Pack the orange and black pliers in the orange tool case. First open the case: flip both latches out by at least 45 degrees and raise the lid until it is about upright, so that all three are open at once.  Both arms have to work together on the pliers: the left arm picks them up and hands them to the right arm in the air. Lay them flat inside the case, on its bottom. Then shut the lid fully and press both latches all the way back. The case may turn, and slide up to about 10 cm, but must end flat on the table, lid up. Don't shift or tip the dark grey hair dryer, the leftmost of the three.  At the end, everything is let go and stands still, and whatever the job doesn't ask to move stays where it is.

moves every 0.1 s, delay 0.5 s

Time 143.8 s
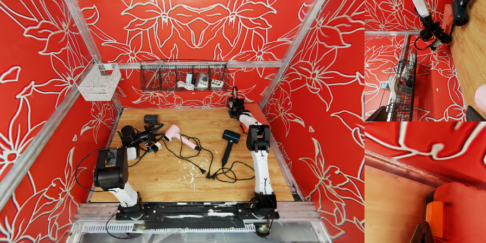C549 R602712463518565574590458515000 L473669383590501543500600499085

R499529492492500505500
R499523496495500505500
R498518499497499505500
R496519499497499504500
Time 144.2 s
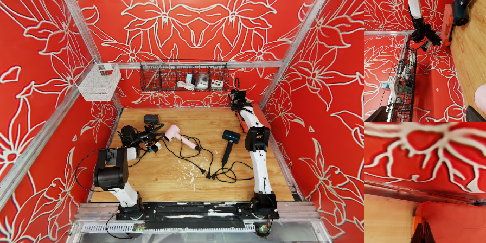C549 R603698467520562576592462507000 L473669383590501543500600499085

R494519500498498504500
R493517501499498504500
R493518501499498504500
R494513503500498504500
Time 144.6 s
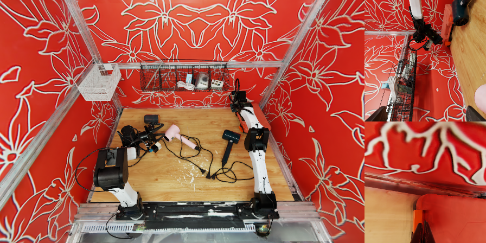C549 R604702465521566572593463507000 L473669383590501543500600499085

R494509504502498504500
R495509505502498504500
R495511504501498504500
R496506504502498504500
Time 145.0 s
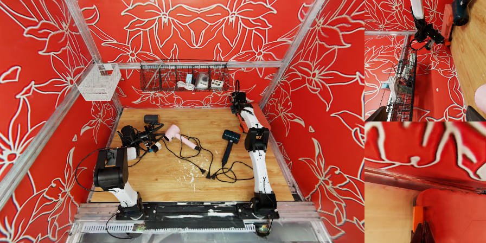C549 R605706464521568570593463508000 L473669383590501543500600499085

R496507505502498504500
R497509504502498504500
R498510504502498504500
R498510503501498504500
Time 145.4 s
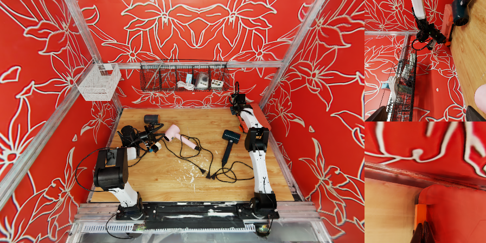C549 R605708464521569569593464508000 L473669383590501543500600499085

R498507502501499503500
R499506501500499503500
R499506501500499503500
R499506501500499503500
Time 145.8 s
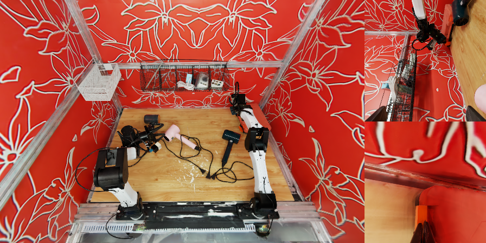C549 R605709464520568570593464508000 L473669383590501543500600499085

R499506501500499503500
R499506501500499503500
R499506501
R499505501
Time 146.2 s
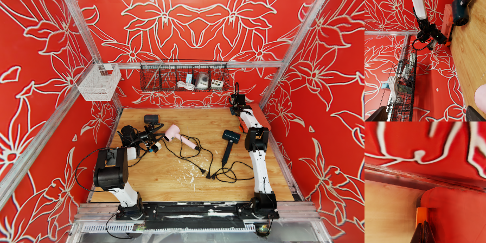C549 R605710465520568571593464508000 L473669383590501543500600499085

R499505500
R499505500
R499505500
R499505500
R500505500
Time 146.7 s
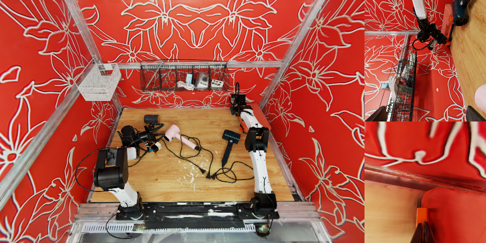C549 R605710465518568571594466509000 L473669383590501543500600499085

R500504499
R500504499
R500504499
R500504498
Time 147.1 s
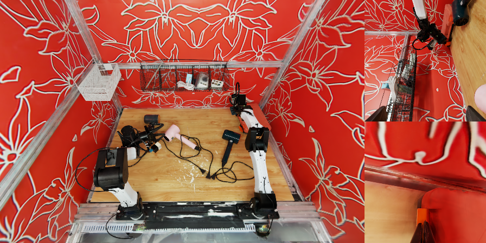C549 R605710465517568571594467508000 L473669383590501543500600499085

R500503498
R500503498
R500503498
R500503498
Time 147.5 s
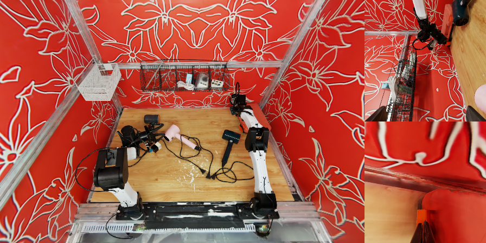C549 R605710465517568572594467508000 L473669383590501543500600499085

R500503498
R500503498
R500502498
R501504498
R501505498500500500500
R502506499501500500500
R503505498502500500500
R504492501504500500500
R506492498
R507492498
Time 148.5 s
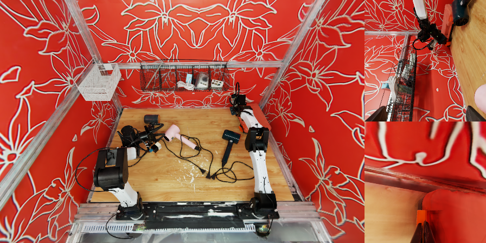C549 R604711466517567572594467509000 L473669383590501543500600499085

R509492497
R510492497
R512491497
R512491497
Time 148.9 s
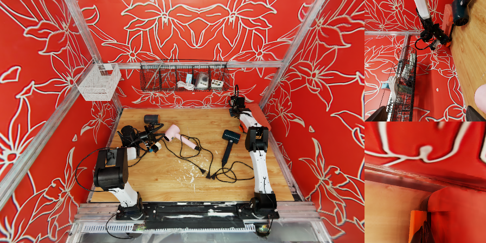C549 R604714466517566573594467508000 L473669383590501543500600499085

R511491497
R512491497
R512491497
R512491497
R511491497
R511491497
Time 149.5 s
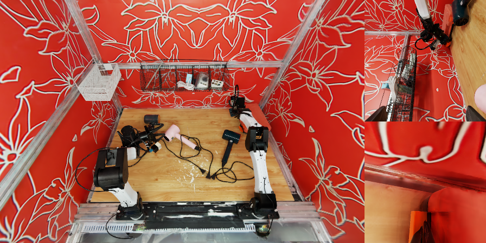C549 R604714466517566574594467508000 L473669383590501543500600499085

R511491497
R510492497
R508492498
R506493498
R504493499
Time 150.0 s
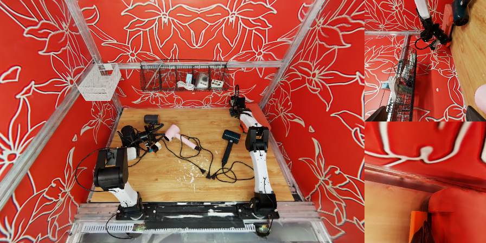C549 R604714466515566574594468509000 L473669383590501543500600499085

R501493500
R500493501
R499493502
R499494502
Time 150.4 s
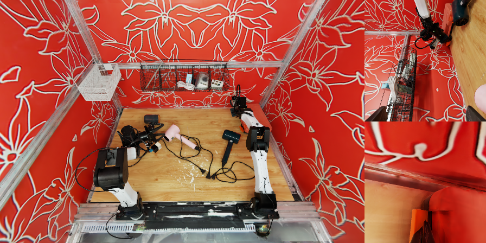C549 R606714465516567573594468509000 L473669383590501543500600499085

R499494502
R498494502
R498494502
R498494503
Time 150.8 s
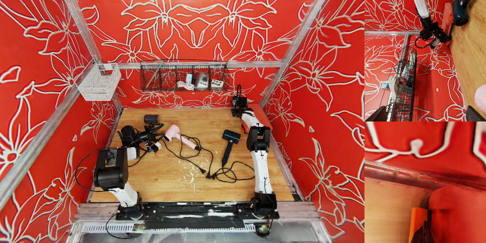C549 R607714465516567572594468509000 L473669383590501543500600499085

R498494503
R497495503
R497489502
R497484501
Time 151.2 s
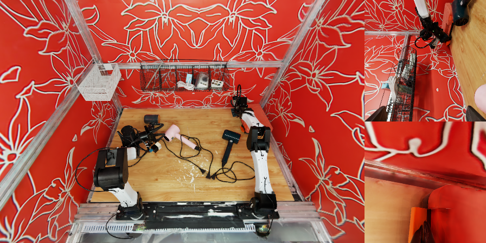C549 R608714465517567572594467508000 L473669383590501543500600499085

R497479501
R497475501
R495472504504499497500
R493470506505499494500
R491470509506499488500
R488471511506499482500
R486471512506498478500
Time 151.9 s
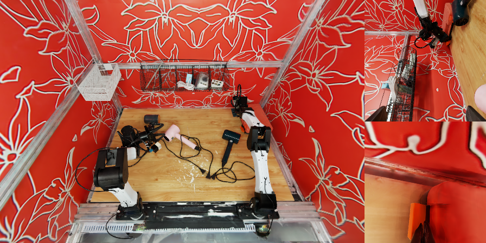C549 R608713463518569570594467508000 L473669383590501543500600499085

R486471514507498476500
R485473515508498475500
R482475516508498475500
R483482514507498483500
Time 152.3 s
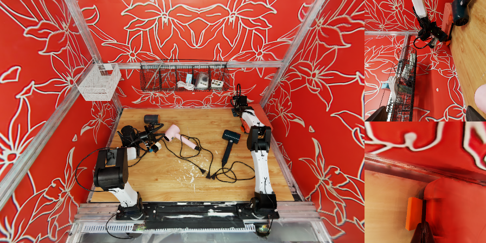C549 R609711462524569568591460508000 L473669383590501543500600499085

R483490512506497491500
R484496511505496497500
R484499511504496500500
R482501511504495501500
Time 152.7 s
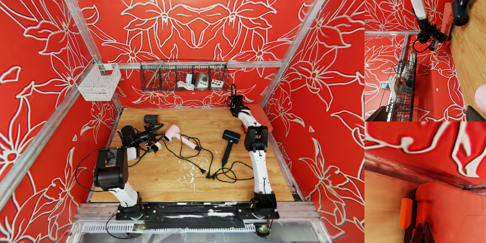C549 R609707462541561568579439507000 L473669383590501543500600499085

R481502511504495502500
R482506509503495502500
R484508507502495502500
R489510505500496502500
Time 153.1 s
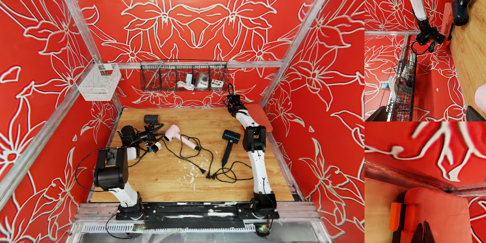C549 R609703463549553569570429505000 L473669383590501543500600499085

R495511502
R500512500
R502507499
R502500499
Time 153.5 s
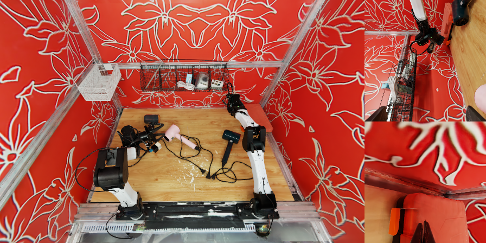C549 R607700465548551572570429503000 L473669383590501543500600499085

R503497499
R503497499
R502497499
R501497499
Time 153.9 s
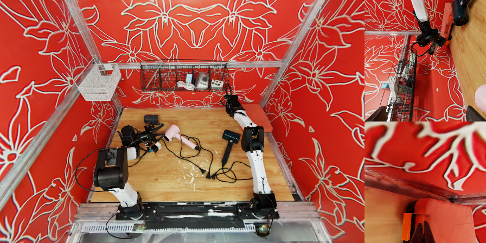C549 R604703466545551573571430506000 L473669383590501543500600499085

R501498499
hold
hold
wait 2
R500498500500501500540
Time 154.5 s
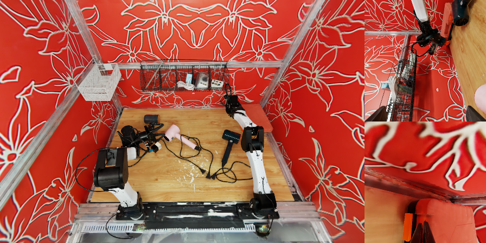C549 R604703466544552573571430506000 L473669383590501543500600499085

R500498500501501500540
R501498500501501500540
R501501500500501500540
R501501500501501500533
R501501500500501500514
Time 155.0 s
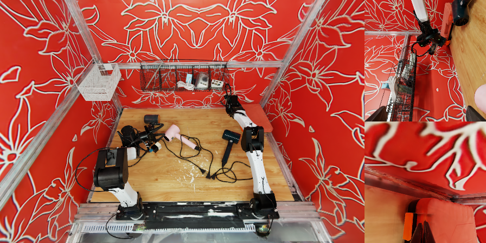C549 R604704466544552573571430506007 L473669383590501543500600499085

hold
hold
hold
R500502500
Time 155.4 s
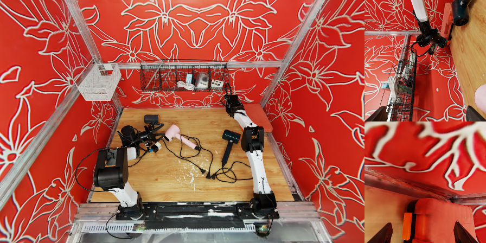C549 R604703466545552573571430506072 L473669383590501543500600499085

R500503499
R502507499
R505510499
R506513499
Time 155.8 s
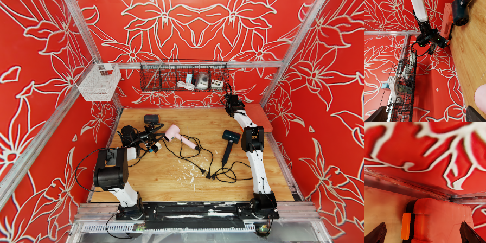C549 R604702466545552573571430505079 L473669383590501543500600499085

R507516499
R509517499
R509515500
R508513501
R506512502
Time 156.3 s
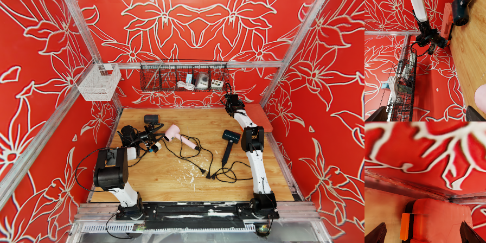C549 R604702466545551573571430505079 L473669383590501543500600499085

R505513502
R505515501
R505516501
R505516501
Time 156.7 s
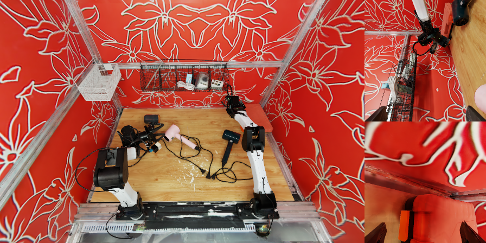C549 R607705465546552572571430504079 L473669383590501543500600499085

R505515501
R505515501
R503513500
R501511501
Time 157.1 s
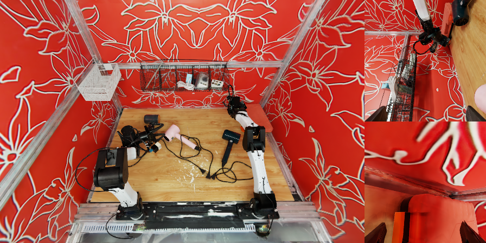C549 R610706466547551572572430503079 L473669383590501543500600499085

R499510501
R498508501
R498508501
R498508501
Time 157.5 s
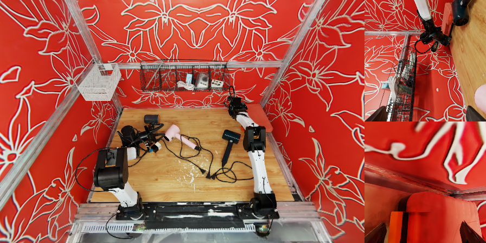C549 R612708466547551572572430503079 L473669383590501543500600499085

R498508500
R499507500
R500504500
hold
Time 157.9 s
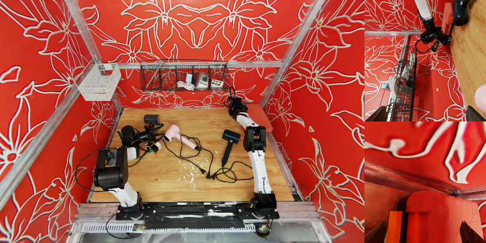C549 R612709466547551572572430503079 L473669383590501543500600499085

R501498500
R501497500
R500498500
hold
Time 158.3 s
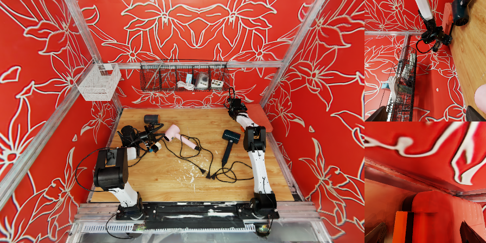C549 R611711466545552573571430506079 L473669383590501543500600499085

hold
R500498500
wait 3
R500498500501501500495
R500498500501501500495
R500498500501501500494
R500499500501501500494
R500498500501501500494
R501498500501501500494
R501499499500501500494
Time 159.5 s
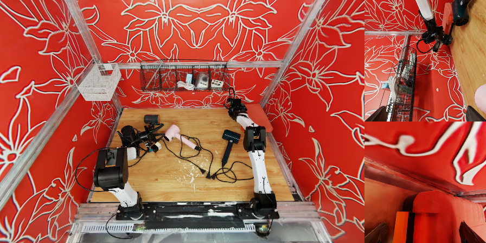C549 R612712466545552573571430506077 L473669383590501543500600499085

R501499499500500500494
R500499499500500500494
R500499500500500500494
R499498500500500500494
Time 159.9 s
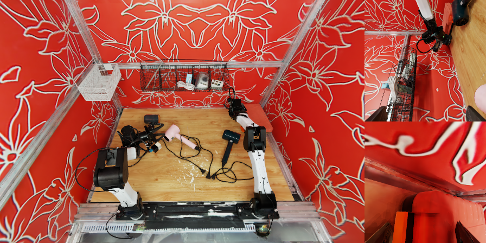C549 R612711466545552573571430506068 L473669383590501543500600499085

R499499500499499500494
R499499500499499500494
R499500499499499500494
R498500499499499500494
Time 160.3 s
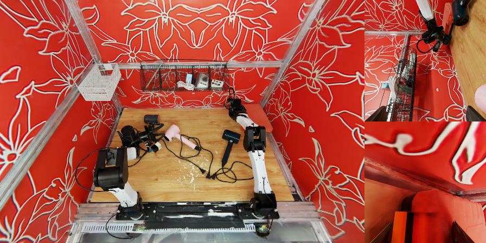C549 R612712466546551573571430505059 L473669383590501543500600499085

R499501499499499501494
R499501499498499501494
R499502499498499500494
R498502499498499500494
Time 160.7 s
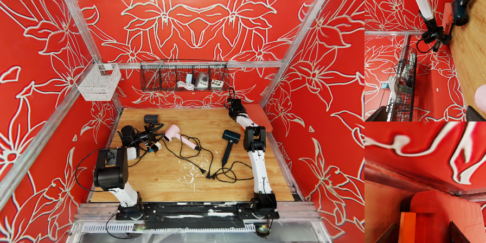C549 R612711466546550573571430504053 L473669383590501543500600499085

R498503499498499500494
R499503498498500500494
R500504498498500500494
R501504498499500500494
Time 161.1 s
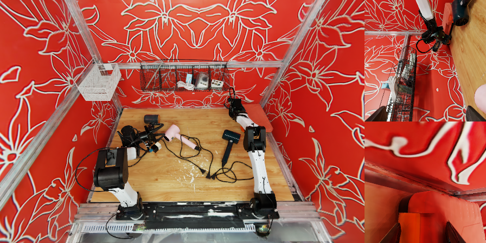C549 R612711466547550573571429503046 L473669383590501543500600499085

R501504498499500500494
R500505498499500500494
R500506498499500500494
R501506498499500500494
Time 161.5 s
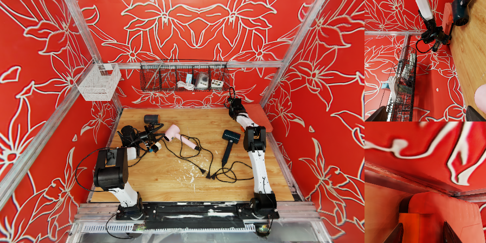C549 R612710466546550573571430504041 L473669383590501543500600499085

R501506498499500500495
R501506498
R501506498
R501506498
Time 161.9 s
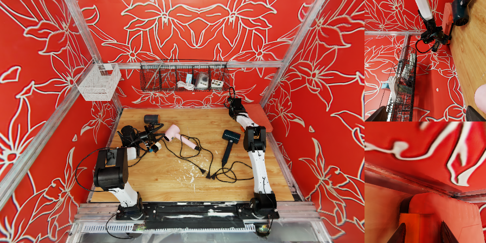C549 R612710466545550573571430504035 L473669383590501543500600499085

R501506498
R501506498
R501506498
R501506498
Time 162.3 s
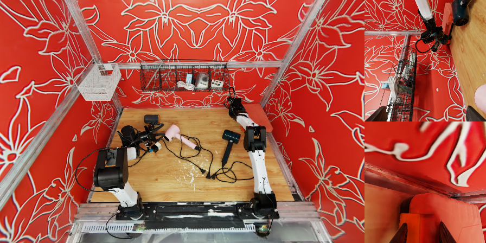C549 R611709466545550574571430504032 L473669383590501543500600499085

R501506498
R501506499
R501506499
R501505499
R501505499
R501504499
R501504500
R501504500
R501503500
R501503500
R501503500
R501503500
R501503500
R501503500
R501503500
R501503500499501500540
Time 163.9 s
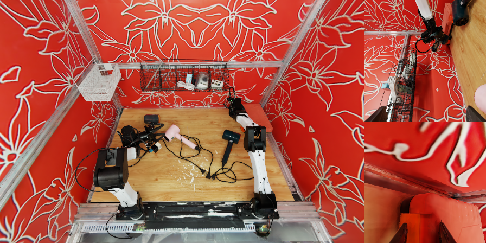C549 R611709466545550574571430504032 L473669383590501543500600499085

R500503500499501500540
R501500500501501499537
R503492501503501500516
R502493501503501500509
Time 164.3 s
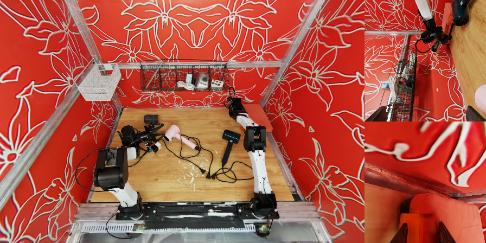C549 R611709466545550574571430504032 L473669383590501543500600499085

R499496500
R499496500
R498496500
R498496500
